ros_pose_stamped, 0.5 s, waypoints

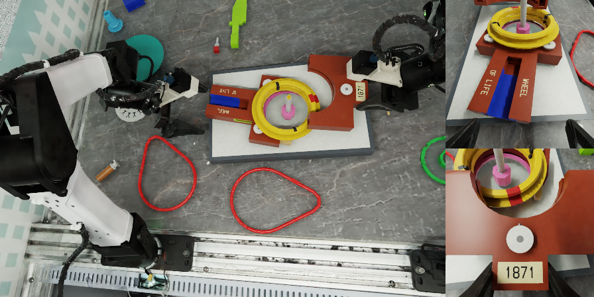R 325 -131 71, 4 69 -72, 100 -1 5, 50. L 299 203 71, 2 -82 -58, -100 -1 -2, 90. Camera -1 3 712, 31 21 -93, 7 -98 -20
right_pose: {position: {x: 0.3254, y: -0.1309, z: 0.0708}, orientation: {x: -0.654, y: -0.658, z: -0.280, w: 0.245}}
right_gripper: {position: 0.0499}
left_pose: {position: {x: 0.2987, y: 0.2034, z: 0.0714}, orientation: {x: 0.629, y: -0.627, z: 0.333, w: 0.317}}
left_gripper: {position: 0.0902}

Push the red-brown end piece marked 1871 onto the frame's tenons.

right_pose: {position: {x: 0.3067, y: -0.1342, z: 0.0491}, orientation: {x: -0.661, y: -0.665, z: -0.241, w: 0.248}}
right_gripper: {position: 0.0100}
left_pose: {position: {x: 0.3050, y: 0.2010, z: 0.0692}, orientation: {x: 0.613, y: -0.643, z: 0.321, w: 0.329}}
left_gripper: {position: 0.0912}
